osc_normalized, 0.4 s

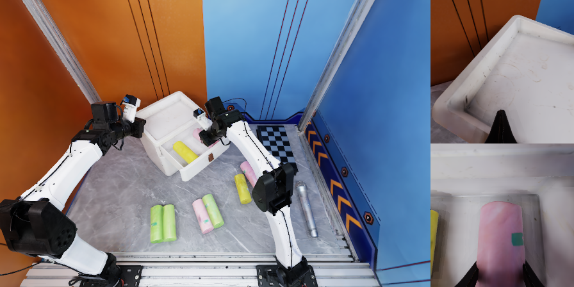R 478 -19 198, 40 40 -83, 70 -71 -1, 39. L 495 233 282, 83 -28 -48, -33 -94 -2, 0. Camera -58 -63 795, 65 0 -76, 0 -100 -1

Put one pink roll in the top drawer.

[0.000, 0.001, 0.006, 0.009, -0.001, -0.008, -0.16, 0.000, 0.000, 0.000, 0.000, 0.000, 0.000, 0.99]
